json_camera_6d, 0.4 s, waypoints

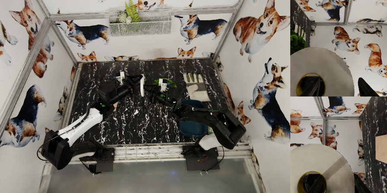R -3 -41 875, -83 -45 32, 4 53 85, 45. L -24 -81 810, 79 -52 31, -2 -53 -85, 61. Camera 983, -3 -52 -86
{"right": {"position": [-0.003, -0.041, 0.875], "rotation": [0.550, -0.723, 0.418, 0.045, 0.525, 0.850], "gripper": 0.045}, "left": {"position": [-0.024, -0.081, 0.810], "rotation": [-0.607, -0.667, 0.432, -0.019, -0.531, -0.847], "gripper": 0.061}}

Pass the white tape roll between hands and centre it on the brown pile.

{"right": {"position": [-0.003, -0.042, 0.876], "rotation": [0.549, -0.719, 0.427, 0.036, 0.530, 0.847], "gripper": 0.000}, "left": {"position": [-0.022, -0.080, 0.809], "rotation": [-0.603, -0.669, 0.434, -0.023, -0.530, -0.848], "gripper": 0.058}}
